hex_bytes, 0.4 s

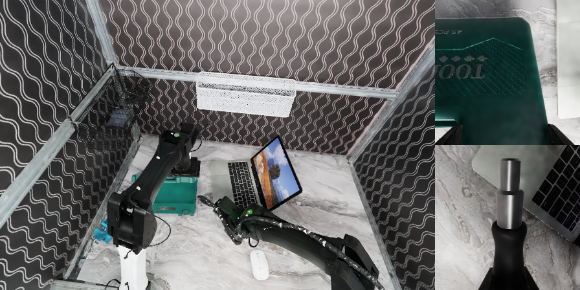R 106 791 316, 5 93 37, 73 -28 63, 22. L -102 700 480, -1 98 20, 100 1 0, 74. Camera 876, 3 74 68, 100 -3 0

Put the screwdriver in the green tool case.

A4176286178D8FF5B3DE08008008008008008003DB
